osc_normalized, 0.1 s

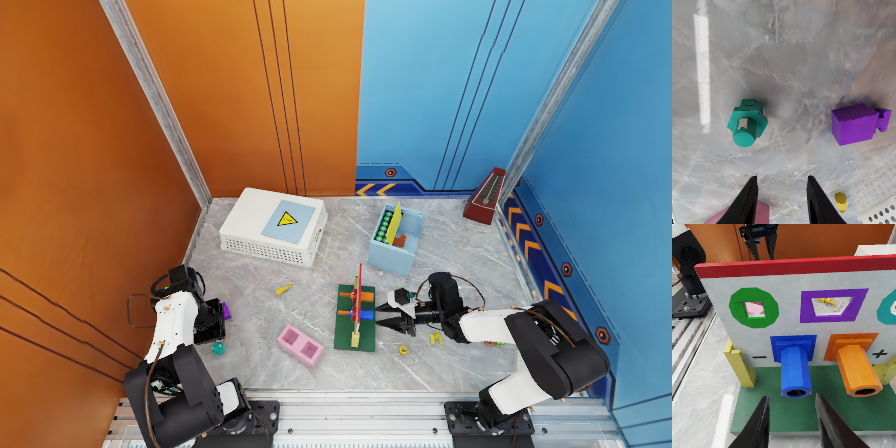R 223 -57 93, 6 95 -31, 100 -7 -1, 36. L 191 376 76, 11 -9 -99, 96 26 9, 38. Camera -127 61 900, 64 0 -77, 0 -100 0

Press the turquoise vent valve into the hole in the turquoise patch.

[0.000, 0.000, 0.000, 0.000, 0.000, 0.000, 0.21, -0.016, 0.009, 0.005, 0.010, 0.015, 0.012, 0.20]
